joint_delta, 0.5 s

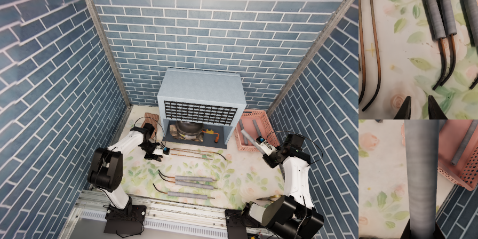R joints -31 73 62 -53 -9 -65, 270 -435 180, 44 -9 -89, 51 -79 33, 20. L joints -13 99 68 -61 30 91, 269 157 101, -14 -48 -87, -97 24 3, 22. Camera -92 29 906, 64 3 -77, 4 -100 0

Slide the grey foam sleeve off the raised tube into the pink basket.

R525701697444526660494 L456454439538461472499
